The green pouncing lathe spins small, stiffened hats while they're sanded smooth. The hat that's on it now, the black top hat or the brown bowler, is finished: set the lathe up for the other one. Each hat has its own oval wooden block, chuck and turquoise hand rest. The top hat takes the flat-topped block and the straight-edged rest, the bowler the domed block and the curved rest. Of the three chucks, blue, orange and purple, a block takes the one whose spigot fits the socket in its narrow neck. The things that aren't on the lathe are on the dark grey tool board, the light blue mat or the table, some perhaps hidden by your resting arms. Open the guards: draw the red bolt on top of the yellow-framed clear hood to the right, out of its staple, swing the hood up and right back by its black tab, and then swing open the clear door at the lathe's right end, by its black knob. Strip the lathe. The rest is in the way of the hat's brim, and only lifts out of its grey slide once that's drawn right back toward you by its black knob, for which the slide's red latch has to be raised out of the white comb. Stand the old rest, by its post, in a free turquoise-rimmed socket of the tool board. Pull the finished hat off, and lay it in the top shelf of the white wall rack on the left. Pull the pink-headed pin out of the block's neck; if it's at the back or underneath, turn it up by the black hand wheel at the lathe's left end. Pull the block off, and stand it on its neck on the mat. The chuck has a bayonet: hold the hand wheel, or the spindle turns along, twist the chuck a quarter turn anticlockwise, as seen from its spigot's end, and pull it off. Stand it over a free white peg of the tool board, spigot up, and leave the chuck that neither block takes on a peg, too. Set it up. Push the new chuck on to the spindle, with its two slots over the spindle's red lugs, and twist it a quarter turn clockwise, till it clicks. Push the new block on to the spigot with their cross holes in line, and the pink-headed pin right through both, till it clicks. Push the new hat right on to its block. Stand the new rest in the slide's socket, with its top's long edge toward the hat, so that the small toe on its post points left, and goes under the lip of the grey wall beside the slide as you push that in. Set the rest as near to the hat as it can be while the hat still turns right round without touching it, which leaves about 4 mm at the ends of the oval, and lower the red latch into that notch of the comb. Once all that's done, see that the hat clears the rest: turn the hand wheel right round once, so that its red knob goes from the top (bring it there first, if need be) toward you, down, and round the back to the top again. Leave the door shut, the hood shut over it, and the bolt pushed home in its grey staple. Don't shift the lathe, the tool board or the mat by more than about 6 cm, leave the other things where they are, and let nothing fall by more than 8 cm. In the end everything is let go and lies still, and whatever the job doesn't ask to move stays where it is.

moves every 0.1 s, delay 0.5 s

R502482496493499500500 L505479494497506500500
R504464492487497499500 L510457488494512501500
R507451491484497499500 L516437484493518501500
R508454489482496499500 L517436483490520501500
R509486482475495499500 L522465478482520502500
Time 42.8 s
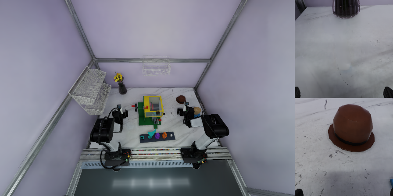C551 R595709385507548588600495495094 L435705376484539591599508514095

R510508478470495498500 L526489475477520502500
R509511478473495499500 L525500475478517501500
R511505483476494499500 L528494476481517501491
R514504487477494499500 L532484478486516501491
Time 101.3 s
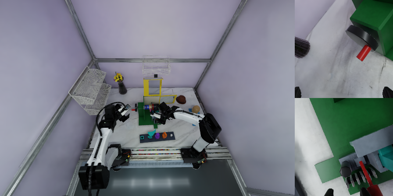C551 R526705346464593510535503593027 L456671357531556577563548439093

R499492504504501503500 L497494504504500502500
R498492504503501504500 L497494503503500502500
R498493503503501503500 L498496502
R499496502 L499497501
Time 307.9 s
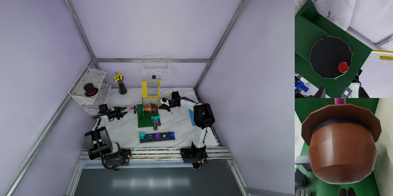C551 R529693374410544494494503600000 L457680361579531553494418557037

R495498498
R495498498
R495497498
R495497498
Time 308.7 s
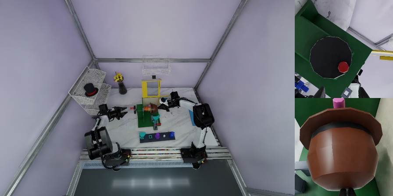C551 R527693374410543494495504600000 L457680361579531553494418557037

R495496497
R505496498
R515496499
R523496500
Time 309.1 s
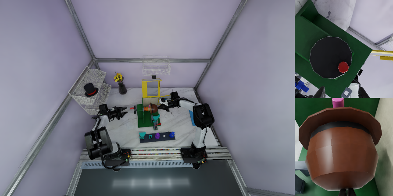C551 R527693374410543495496503600000 L457680361579531553494418557037

R530496501
R525497495501500497514
R516498486501499493507
R509501470501498486507
R507503459502498480500
R507500469503499483500
R509503470503500481507
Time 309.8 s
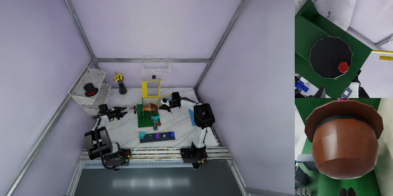C551 R533693374410543495495502600003 L457680361579531553494418557037

R511509469502502478507
R513509474501502481500
R511506474501502481507
R512506478501503482507
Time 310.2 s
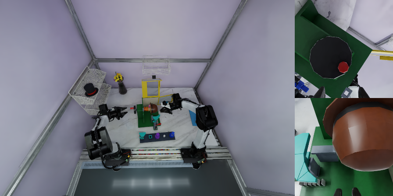C551 R532694363417554491491502600010 L457680361579531553494418557037

R513508475500504482500
R512505482500503486500
R513503487500504488507
R513503490500504488507
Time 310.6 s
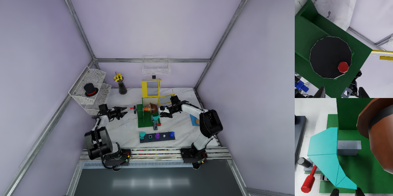C551 R532696354426567492489500599019 L457680361579531553494418557037

R512503487500503489500
R510502487500502490500
R511501490500503491500
R511501491500503491500
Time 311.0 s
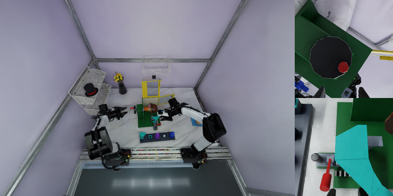C551 R532698348436576493489500599026 L457680361579531553494418557037

R511501491500503492500
R511500491500502492500
R511500494500502494500
R510499497500502495500
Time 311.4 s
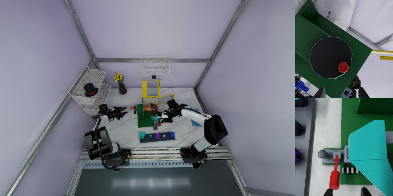C551 R532699344442581493489501599029 L457680361579531553494418557037

R510498499500503496500
R509497499500502497500
R509497499500502497500
R509497499500502497500
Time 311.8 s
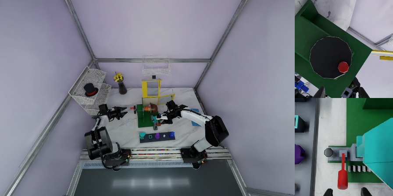C551 R533700341446584493489501599029 L457680361579531553494418557037

R508497499
R505499500
R503500500
R502501501
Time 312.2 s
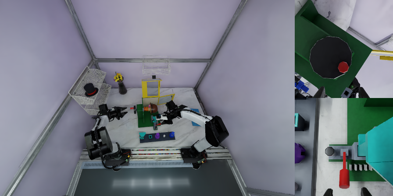C551 R533700341447585493490501599029 L457680361579531553494418557037

hold
hold
hold
hold
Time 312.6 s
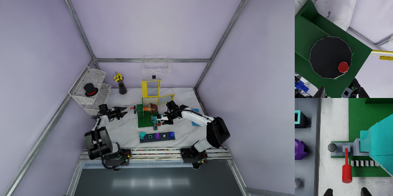C551 R535699340449586494490501600029 L457680361579531553494418557037

hold
R491513500501500499500
R484524500502500498500
R483527500
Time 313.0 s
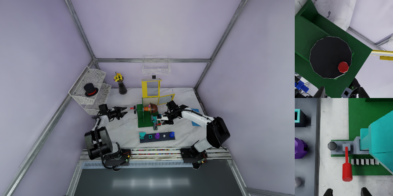C551 R535699340449586494491502600029 L457680361579531553494418557037

R484525502
R488518505
R491511505
R493508503
R495506501
R496506500
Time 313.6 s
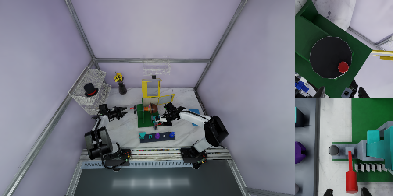C551 R532705339452587494491502600029 L457680361579531553494418557037

R496507499
R496507499
R497506499499499499479
R499503500500500499479
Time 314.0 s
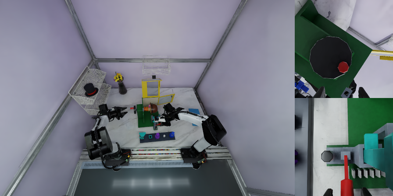C551 R531707340451587496492500600029 L457680361579531553494418557037

R499501500500500500490
R499500500500500500495
R499500500500500500495
R499500500500500500495
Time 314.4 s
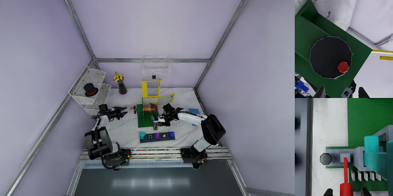C551 R530708340451587495491501600018 L457680361579531553494418557037

R499500500500500500504
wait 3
R500501506500500502500
R499502512500500505500
R499501512500500505500
R498501514500500505500
R498501515
R498500516
R498500513
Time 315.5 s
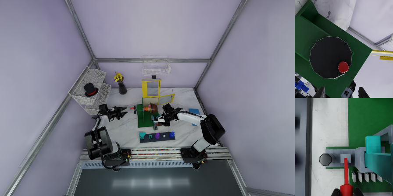C551 R530708340451587495491501600014 L457680361579531553494418557037

R498500512
R498500512
R498500514
R498500515
